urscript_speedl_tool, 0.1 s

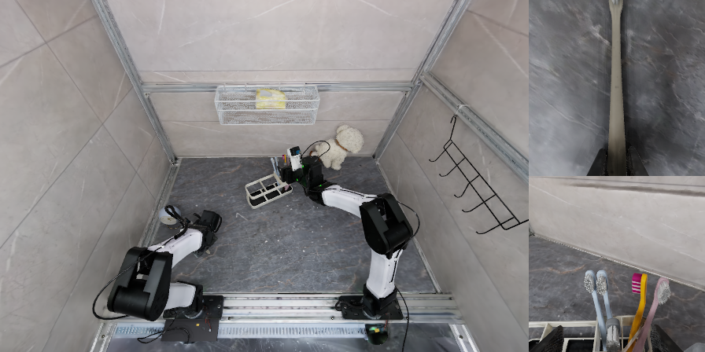R 90 685 641, -48 32 82, 87 8 49, 67. L -268 860 360, -32 91 26, 66 2 76, 13. Camera 877, 0 76 65, 100 1 0

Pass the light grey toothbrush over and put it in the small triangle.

speedl(in_tool([0.066, -0.019, -0.109, -0.06, 0.01, 0.03]), a=5) # right
rq_move(55) # right
speedl(in_tool([-0.031, 0.016, -0.140, -0.05, 0.04, 0.01]), a=5) # left
rq_move(255) # left
